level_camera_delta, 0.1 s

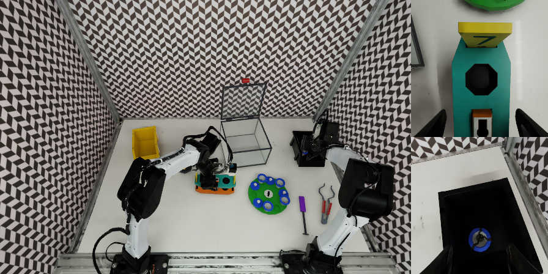R 481 777 594, 16 72 68, 97 0 -23, 59. L 33 807 421, 36 93 -4, -6 -2 -100, 80. Camera 886, -1 77 63, 100 1 0

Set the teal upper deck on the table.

R500500500500500500501 L500500500500500500499
